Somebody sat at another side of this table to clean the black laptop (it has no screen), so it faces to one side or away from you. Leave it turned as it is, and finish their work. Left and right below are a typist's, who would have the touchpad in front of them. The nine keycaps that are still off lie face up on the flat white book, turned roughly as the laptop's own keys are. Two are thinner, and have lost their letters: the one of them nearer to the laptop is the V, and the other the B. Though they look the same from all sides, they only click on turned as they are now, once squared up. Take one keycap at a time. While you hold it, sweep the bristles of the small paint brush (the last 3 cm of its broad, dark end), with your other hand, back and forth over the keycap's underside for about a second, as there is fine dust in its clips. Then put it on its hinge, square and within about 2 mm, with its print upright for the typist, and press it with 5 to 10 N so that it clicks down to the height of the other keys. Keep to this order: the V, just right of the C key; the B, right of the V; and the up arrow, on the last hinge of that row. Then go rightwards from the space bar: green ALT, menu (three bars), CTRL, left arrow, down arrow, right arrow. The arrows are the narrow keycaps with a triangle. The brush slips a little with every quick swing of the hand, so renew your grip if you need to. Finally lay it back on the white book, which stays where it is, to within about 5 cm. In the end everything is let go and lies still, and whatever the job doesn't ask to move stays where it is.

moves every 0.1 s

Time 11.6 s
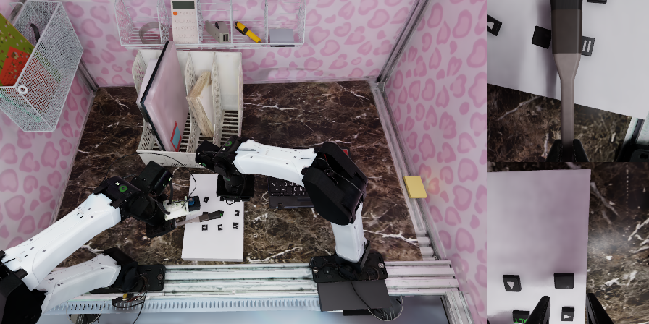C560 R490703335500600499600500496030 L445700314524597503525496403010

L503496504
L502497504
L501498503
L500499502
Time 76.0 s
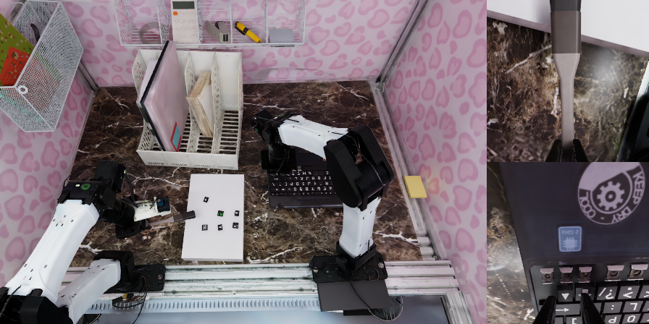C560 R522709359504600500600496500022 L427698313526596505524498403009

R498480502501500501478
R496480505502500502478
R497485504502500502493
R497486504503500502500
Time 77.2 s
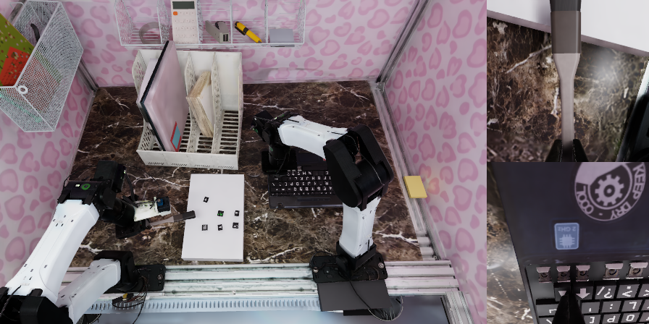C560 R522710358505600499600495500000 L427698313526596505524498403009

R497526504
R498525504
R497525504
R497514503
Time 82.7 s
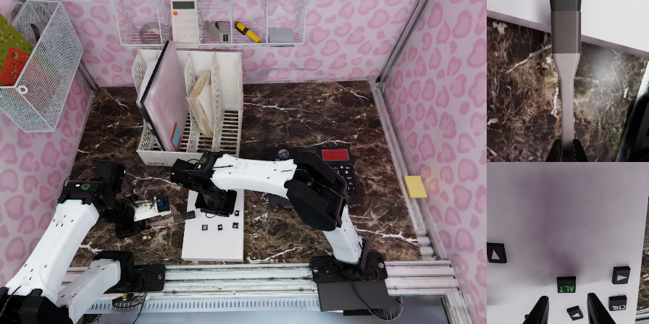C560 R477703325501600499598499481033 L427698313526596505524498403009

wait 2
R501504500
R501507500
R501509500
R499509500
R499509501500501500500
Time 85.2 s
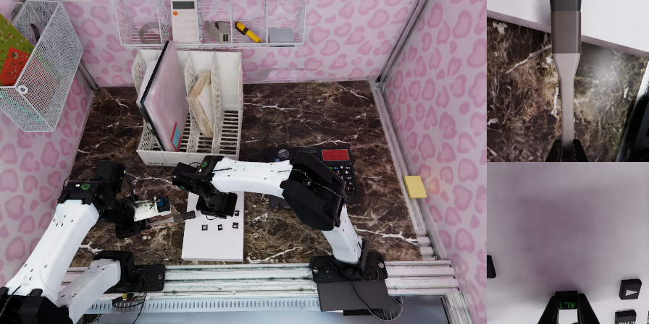C560 R477707325500600499598499480016 L427698313526596505524498403009

R501503500500500499494
R501503499500500499494
R502503499500500499494
R502488499500500499504
R502473499
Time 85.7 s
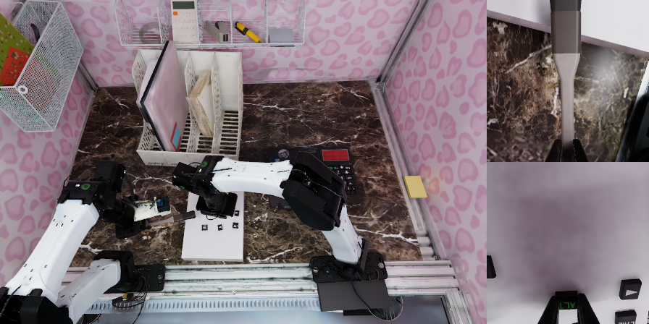C560 R477707325501600499598499480016 L427698313526596505524498403009

R500470500
R499464501500494506500
R500463501500489512500
R503459501500484517500
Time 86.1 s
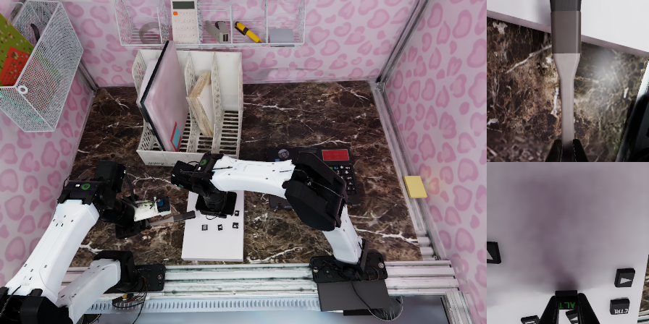C560 R478704324499600497599500485016 L427698313526596505524498403009

R501453503501482522500
R499451508502481525500 L514500504
R499454508502480525500 L528500507
R501461508502480524500 L540500511
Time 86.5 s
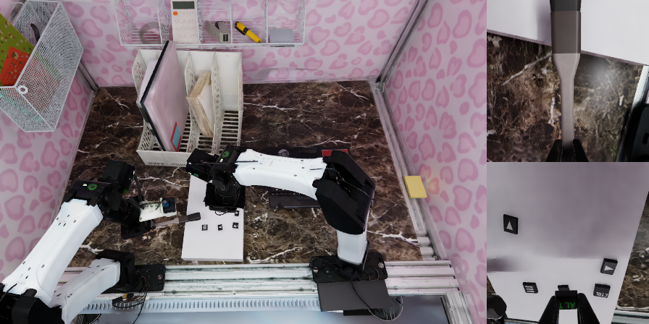C560 R480697324483598494599517499016 L433699313527596502520497402009

R502465507502481522500 L542499516501496500491
R502467507503483521500 L539497520502493500491
R497470505503487517500 L526494521504492500491
R497472505504488516500 L524492521506492499491
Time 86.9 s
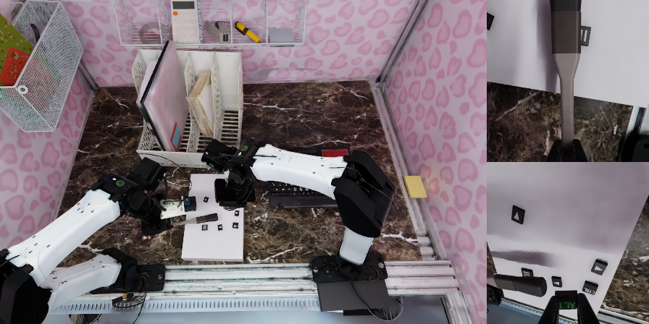C560 R483694326473596489595528511016 L443700315525597499520494402009

R498474505504489516500 L523493518505494499491
R501475505503490515500 L525494516504496500491
R501473507504491515500 L522494516504496500491
R496473506504493513500 L515493515505496499491
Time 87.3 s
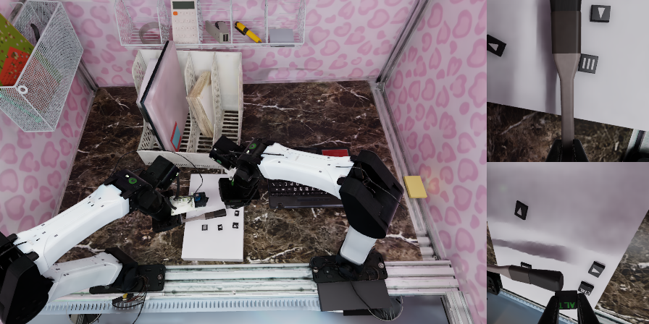C560 R485694326467593486592535517016 L449701317525597500522494403009

R495477504504495511500 L509489512505497499491
R494481504504496510500 L505486510504498499491
R496483504504497509500 L505484509504499500491
R496484505504498508500 L503484506503499500491
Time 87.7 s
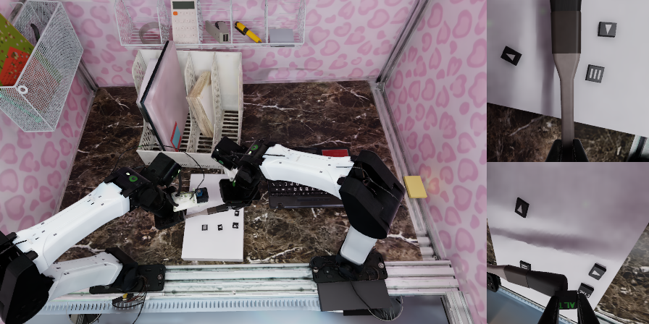C560 R485696326465593485591537519016 L451698319526596503524496403009

R495483506505498508500 L501485504
R495484506505498508500 L501486503
R495484505504498508500 L501486503
R495482505504498508500 L501489503
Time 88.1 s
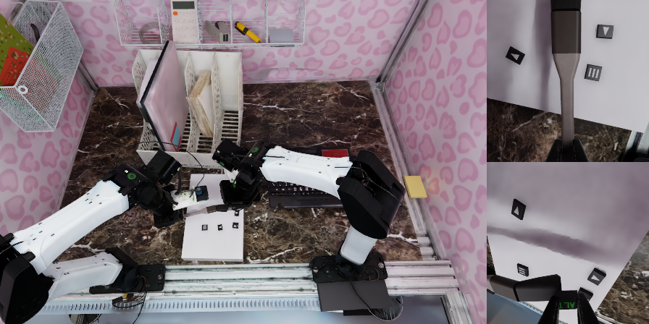C560 R485697326465592485591538519016 L451696319525597502525495403010

R495480505504498507500 L501491503
R496480506504498507500 L502492504
R496479506504499507500 L503492504503501500491
R496480506504499507500 L503491505503501500491
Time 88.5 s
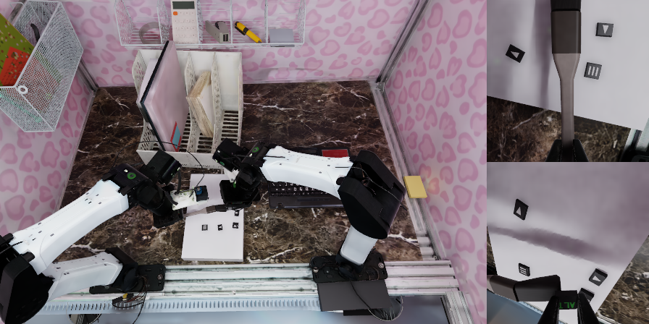C560 R485697326463592486590539520016 L450695319525597502525496403009

R496481505504499506500 L503493504503501499491
R496485503503499505500 L502496503
R496490502502499503500 L501498501
R497495502
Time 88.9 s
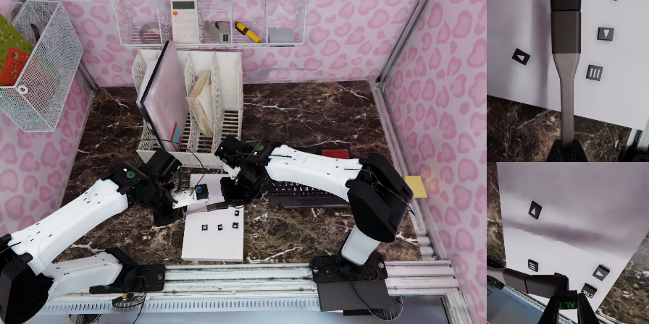C560 R484693327460591488588542521016 L451694319525597503525497403009

R497496502
R498497502
R498497501
hold
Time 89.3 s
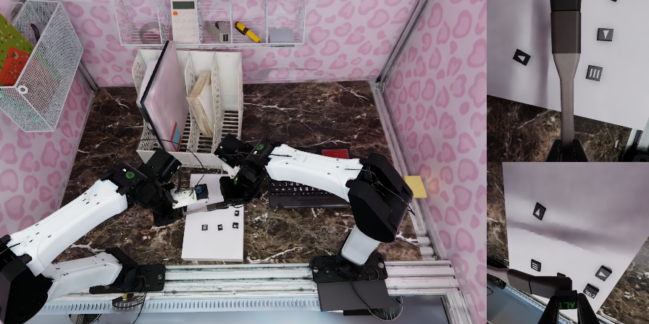C560 R484693327459591488588542522016 L451694319525597504525497403009

hold
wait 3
L498499507
L496499514
L498499507
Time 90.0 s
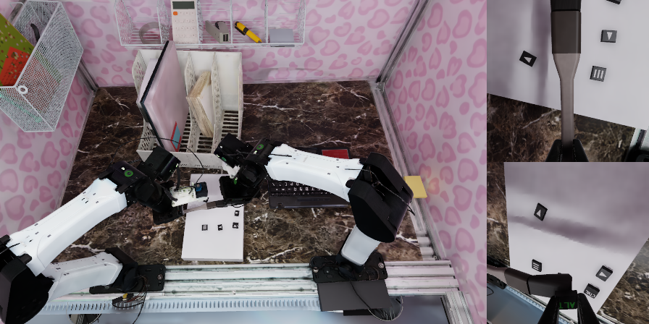C560 R483692327459590488588543522016 L451693322526596505525499403009

L501502495
L504503484
L505503479
L499506489497498501491
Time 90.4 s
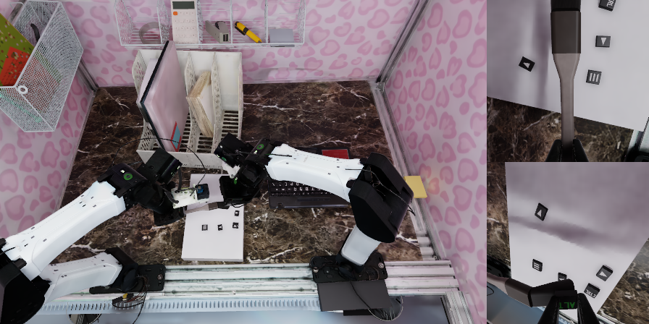C560 R483692327459590488588543522016 L452692320527596507522501403009

L494508500496497502491
R501502501 L492508510496497502491
R501502500 L492507515496498501491
R501502500 L498504505
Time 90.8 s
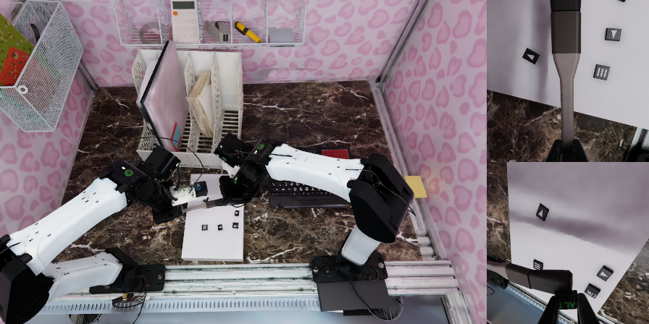C560 R483692328459590489588543522016 L450693322524597506526500403009

R501502500 L503502493
R501502500 L506502483
R501502499 L506503478
R501502500 L500506488497499500491
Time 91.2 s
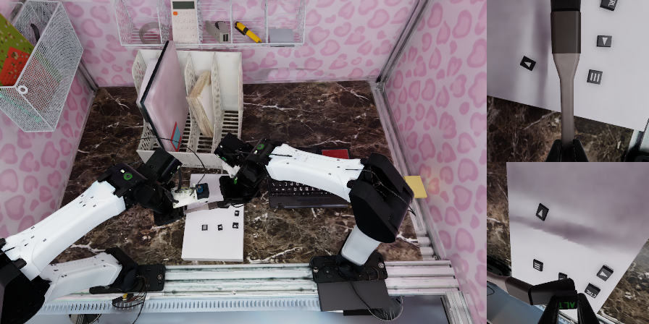C560 R483692327459590489588543522016 L452692320526596507523501403009

R501502500 L495508500496498501491
L492508510496498501491
L492507514496499501491
R501502499 L498505505
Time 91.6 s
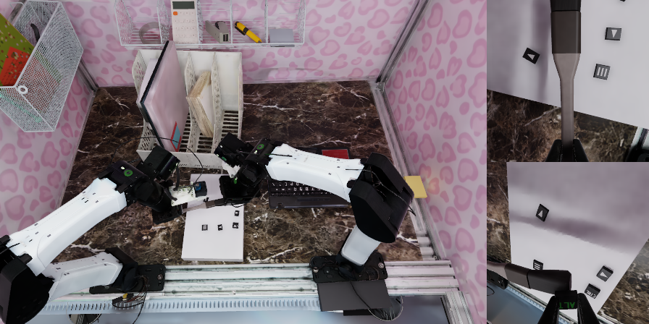C560 R483692328459590489588543522016 L450693322525597506526500403009

R501502499 L504502493
R501502499 L506502483
R501502499 L506502479
R510500504500501498500 L494508483497498500491
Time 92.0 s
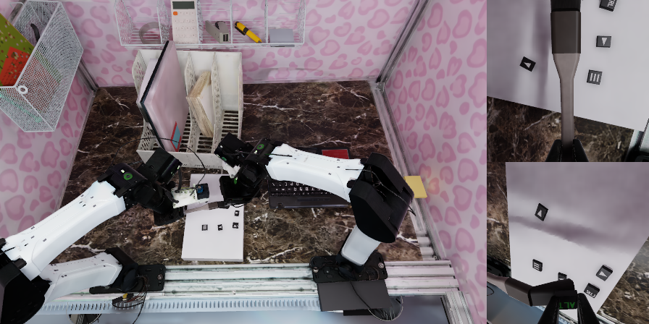C560 R484692328459590489588543522016 L452692320527596507522501403009

R519499510500502496500 L483514488496497501491
R531499518501504493500 L473516495496498501491
R539499521502503491500 L468515499496499501491
R540498521503502491500 L468514499495502501491
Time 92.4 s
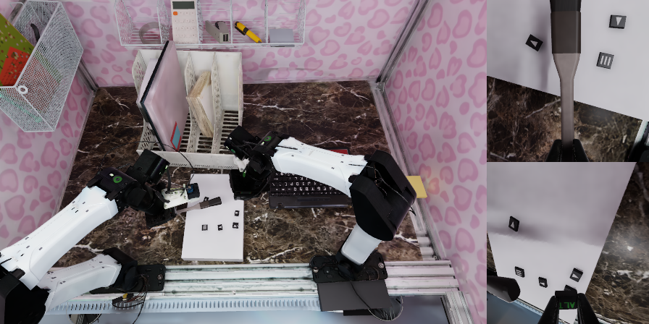C560 R492693333465593489592537515016 L445693321526596510528502404009

R541497521503501491500 L469514498495504501491
R541496522504501491500 L469514497494505500491
R540496522504501491500 L470514497494505500491
R539497523504500491500 L471514497494506500491
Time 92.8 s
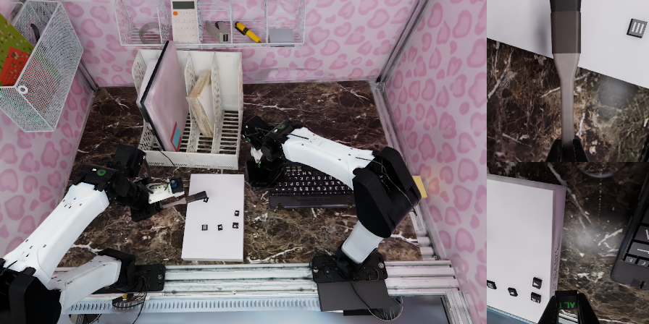C560 R504694341473596492595528511016 L434695325526596511530503405009

R539498524504500491500 L473514497493507499491
R539500523504500491500 L474513497493507499491
R539503523503500490500 L478511498494506498491
R539506523502500489500 L482507499495506498491
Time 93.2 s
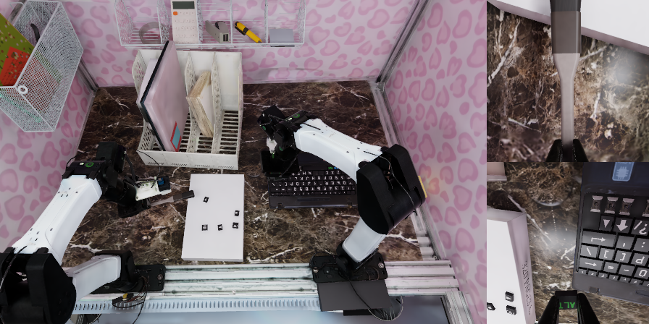C560 R516695349480598497598520507016 L425697328525596509528502404009

R538508523502500489500 L484504501496505497491
R539511523501501489500 L489504499496505497491
R540513522501501489500 L492504497495504496491
R538513523501500489500 L496504495495504496491
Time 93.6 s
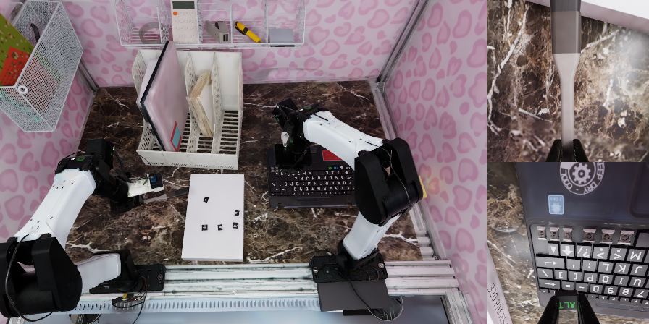C560 R528698356489599498599511502016 L420698331525596509526503403009

R526509516501499491500 L499504494495502496491
R521509514502498492500 L502504492495502496491
R518510513502499493500 L504504491495501496491
R518511514502499494500 L504504491494500496491
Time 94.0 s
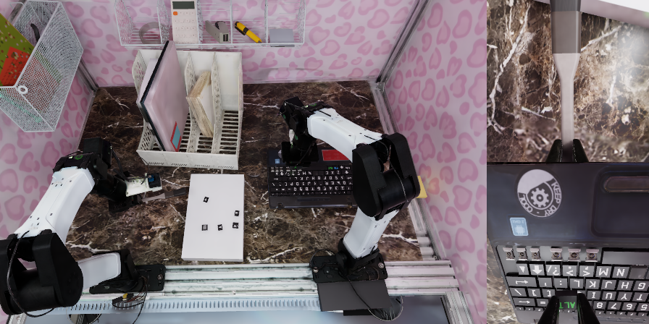C560 R535701360496600499600504501016 L419698331525596509524503403009

R518512513501500494500 L504504491494500496491
R513508509501499495500 L504504491494500496491
R509509506500499496500 L503503491495500497491
R506510504500499496500 L502502493497500498491
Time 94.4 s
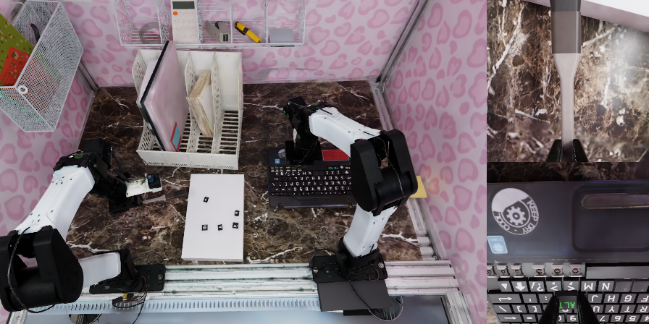C560 R538703363499600500600501500016 L419698330527596506524499403009

R507511504500499496500 L502501495
R507511503500499496500 L501501497
R506511501500499497500 L500501498
R506513499 L500501498
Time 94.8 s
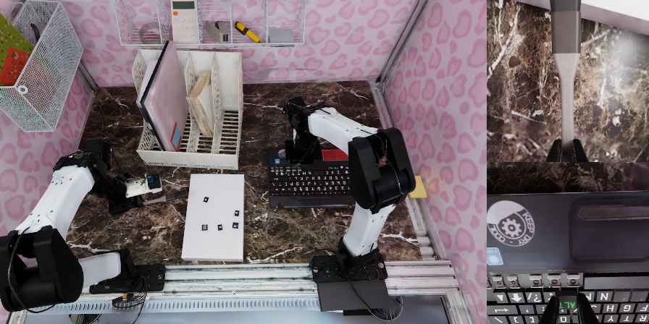C560 R538705365500600502600500500016 L420698329528596505524498403009

R505513497498499498500
R505513497498499498500
R505510497498499498500
R505509497498499498500
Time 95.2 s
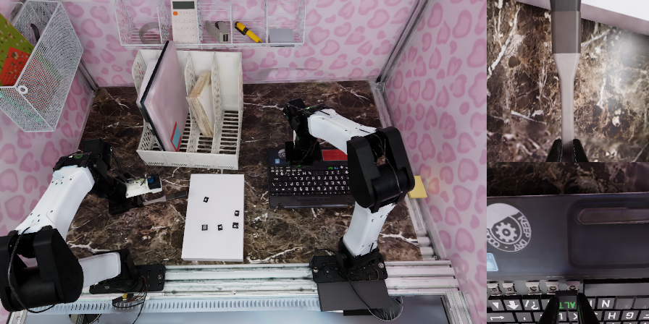C560 R538706365500600502600500499016 L420698329528596505524498403009

R504508496498499498500
R504507496498499498500
R504507495498499497500
R505507495498499497500
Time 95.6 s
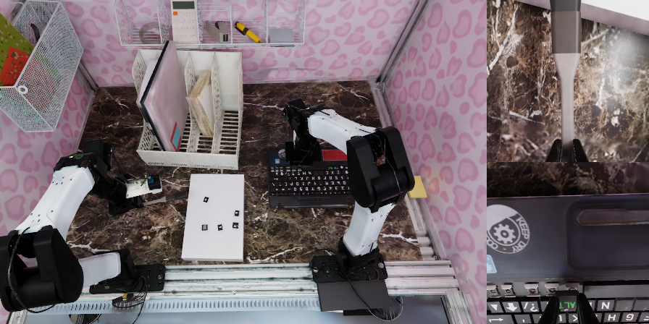C560 R539707365501600502600499499016 L420699329528596504524497403009

R504506496498499498500
R503504497
R501501499
hold
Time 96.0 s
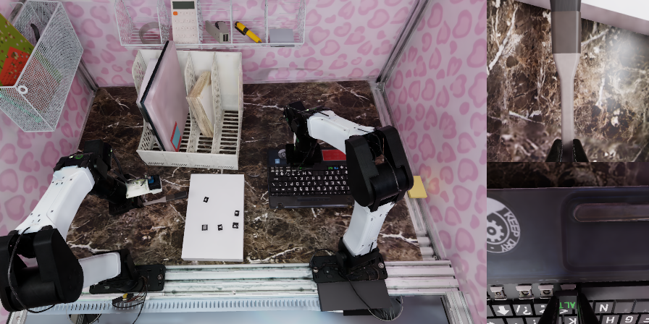C560 R540708364502600500600498500016 L420699329528596504524497403009

hold
hold
R500499500500500500514
R500499500500500500509
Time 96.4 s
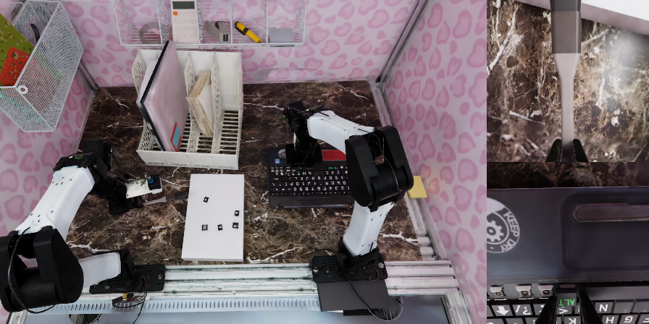C560 R540708364502600500600498500023 L420698329528596505524498403009

R500499500500500500505
hold
hold
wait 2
R500491502
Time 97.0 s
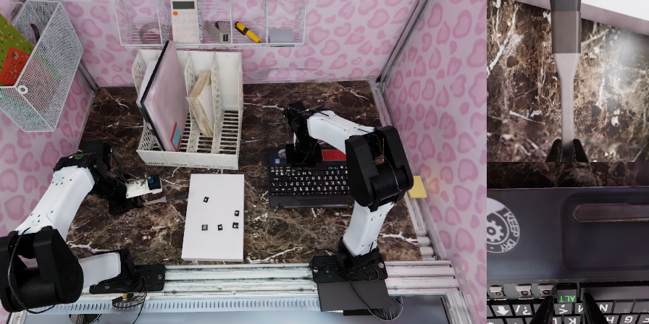C560 R540708364502600500600498500025 L420698329528596505524498403009

R500482503
R500481504500500500475
R499483505501500500475
R500489501501500500491
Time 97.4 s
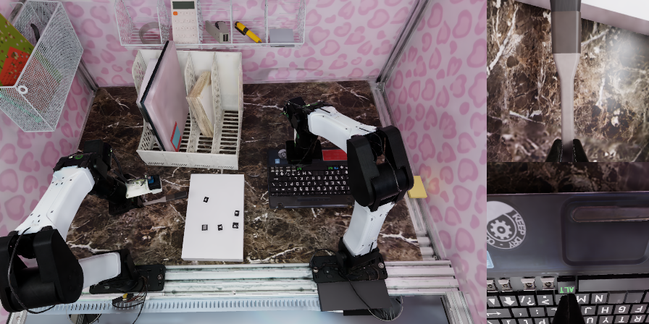C560 R540705364503600500600497500000 L420698329528596505524498403009

R500492500
R499500501
R499508502
R499513502
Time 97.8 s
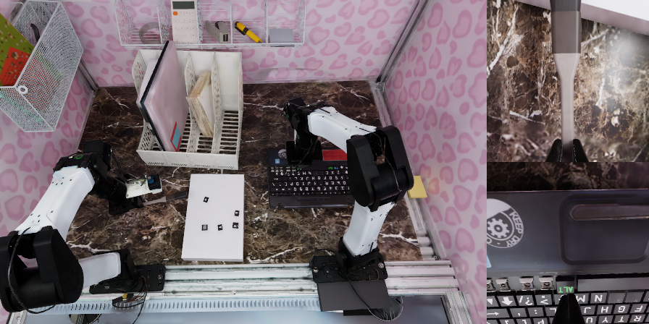C560 R540705364503600500600497500000 L420698329528596505524498403009

R499515502
R498514503
R498512504
R498516503
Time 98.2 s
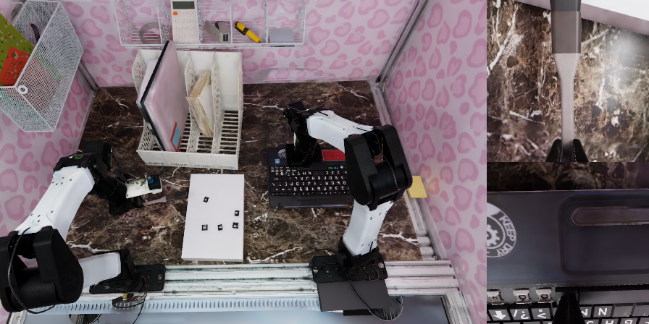C560 R540709364503600500600497500000 L420698329528596505524498403009

R499520502
R499524500
R499524500
R499524500
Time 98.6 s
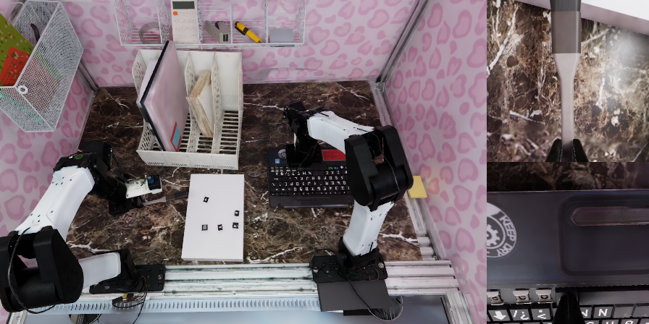C560 R540709364502600501600498500000 L420698329528596505524498403009

R499514500
R499504500
R499504500
R499504500
R499504501
R499504502
R498504502
R498504502
R499504502
R499504501
R499504501
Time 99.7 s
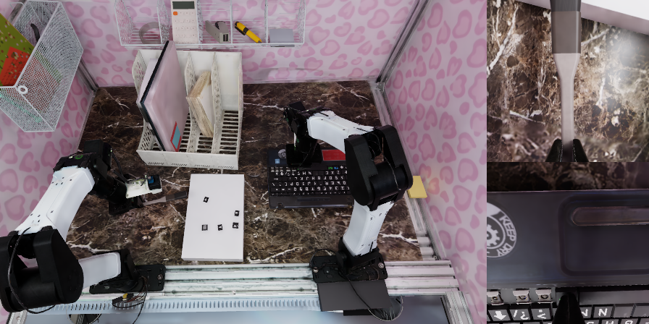C560 R540709364503600501600497500000 L420698329528596505524498403009

R499504501
R499504500
R499504500
R499504500
R500493500
R500482501
R491472496500500500534
R482463490500499501534
R473465481500500501522
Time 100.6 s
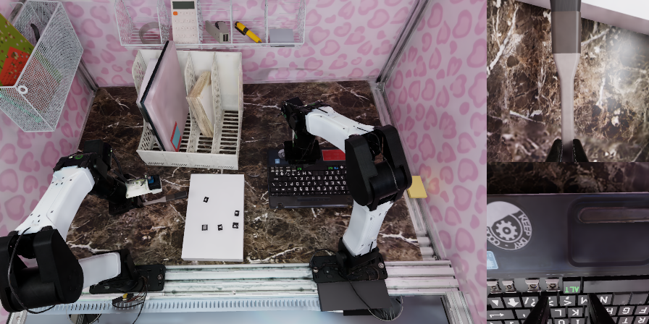C560 R537705364503600500600497502033 L420698329528596505524498403009

R466467473
R465469471
R465472472501503502500
R464475473502503502500
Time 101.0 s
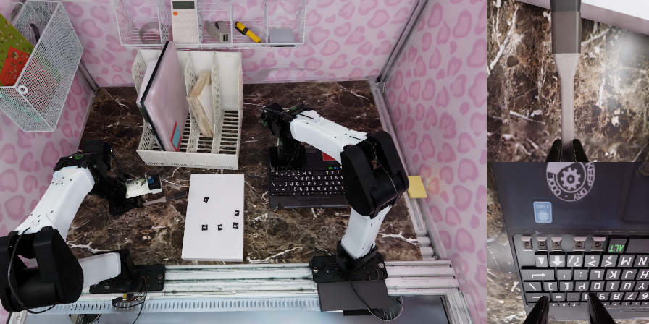C560 R527701357504600498600496505033 L420698329528596505524498403009

R464477474502503502500
R463479473502504503500
R463479474502504503500
R464480474502505503500
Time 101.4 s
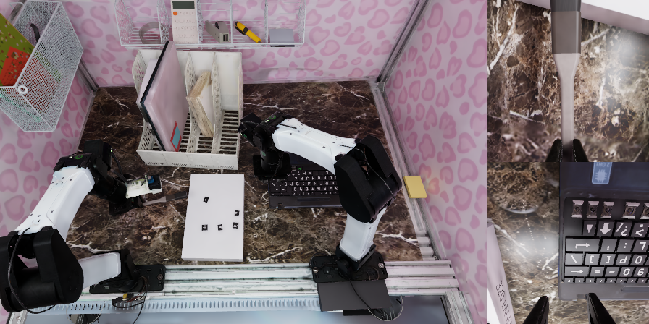C560 R514698348504600499600496507033 L420698329528596505524498403009

R463482473502504503500
R463486472501505503500
R464489472500504502500
R463493473499505502500
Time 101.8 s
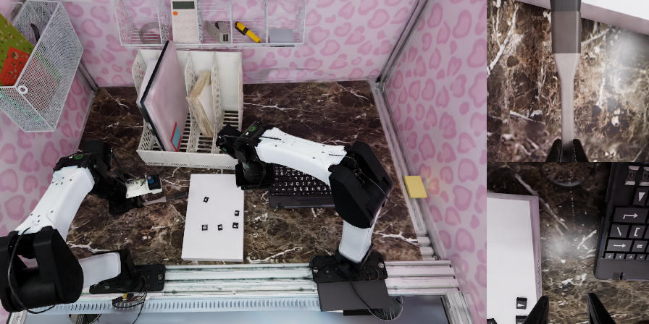C560 R502696340503600501600497507033 L420698329528596505524498403009

R463494472499504501500
R464494472499504501500
R464495471499504501500
R464495471498504502500
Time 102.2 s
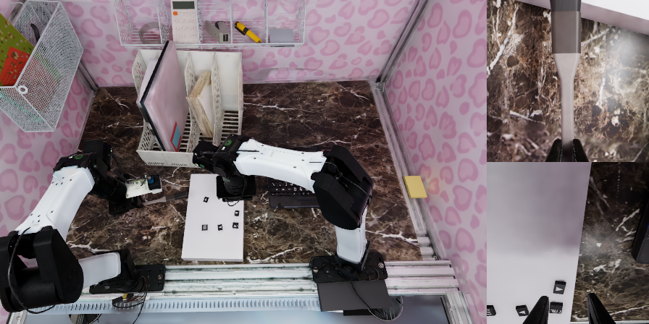C560 R489697332502600501600497508033 L420698329528596505524498403009

R465496472498504501500
R465498471498504501500
R465499471498504501500
R469500472498503501500
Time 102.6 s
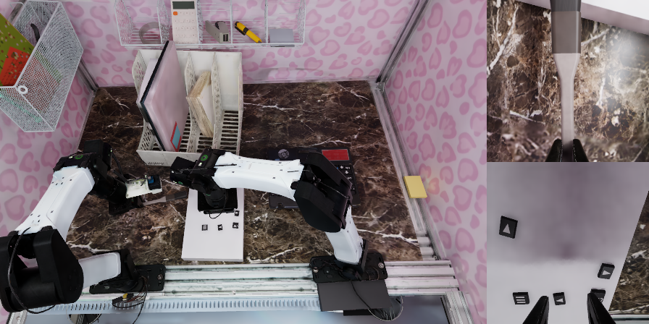C560 R477699324502600501600498508033 L420698329528596505524498403009

R478497479499503501500
R483498482499503501500
R485498485499503501500
R485499485499503501500
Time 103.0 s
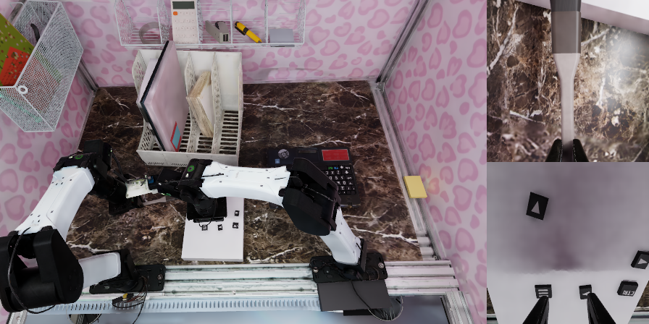C560 R471701319502600501600498507033 L420698329528596505524498403009

R486499486
R489498487
R491496490
R492497492
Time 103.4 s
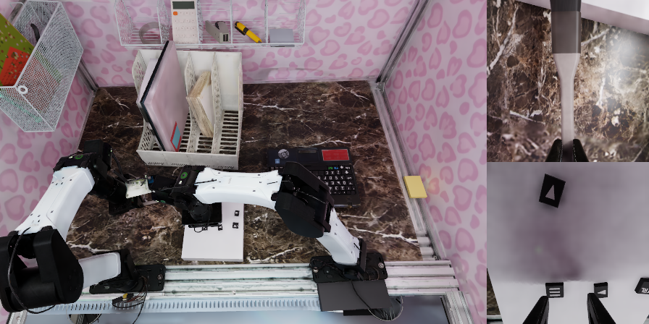C560 R468702317502600501600498506033 L420698329528596505524498403009

R492498492
R492499492
R492500492
R492498493
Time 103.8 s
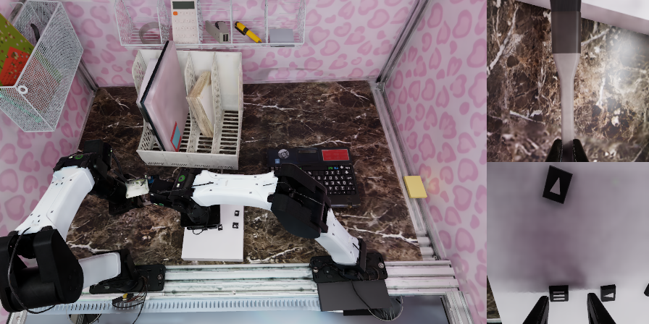C560 R467704316503600500600497506033 L420698329528596505524498403009

R493496494
R495494494
R495493495
R495493495
